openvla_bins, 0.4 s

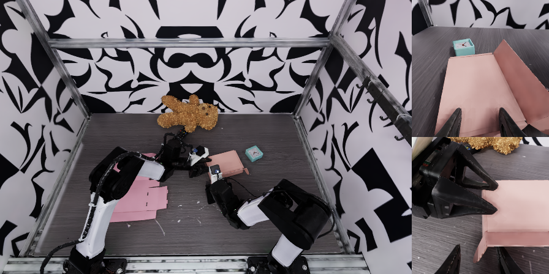R 28 186 910, -28 -30 91, 95 -23 21, 43. L 16 121 962, 94 9 34, 15 78 -60, 45. Camera 878, 1 -63 -78

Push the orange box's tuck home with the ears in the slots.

128 128 128 128 128 128 119 128 128 128 128 128 128 120
